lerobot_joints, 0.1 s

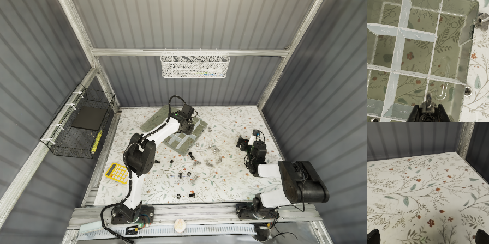R joints -2 84 16 52 11 4, 368 -343 118, 93 -20 -29, -22 -98 -1, 94. L joints -33 120 101 -42 -2 -6, 439 24 125, 43 -23 -88, -46 -89 1, 19. Camera -118 68 880, 63 -2 -77, -3 -100 0
{"right_j1.pos": -1.8, "right_j2.pos": 84.3, "right_j3.pos": 15.9, "right_j4.pos": 51.7, "right_j5.pos": 10.5, "right_j6.pos": 3.6, "right_grip.pos": 100, "left_j1.pos": -33.2, "left_j2.pos": 120.1, "left_j3.pos": 101.3, "left_j4.pos": -42.1, "left_j5.pos": -2.5, "left_j6.pos": -5.8, "left_grip.pos": 20}

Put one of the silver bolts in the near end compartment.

{"right_j1.pos": -1.8, "right_j2.pos": 84.3, "right_j3.pos": 15.9, "right_j4.pos": 51.7, "right_j5.pos": 10.5, "right_j6.pos": 3.6, "right_grip.pos": 100, "left_j1.pos": -30.1, "left_j2.pos": 122.8, "left_j3.pos": 107.1, "left_j4.pos": -37.9, "left_j5.pos": 1.5, "left_j6.pos": 0.2, "left_grip.pos": 0}
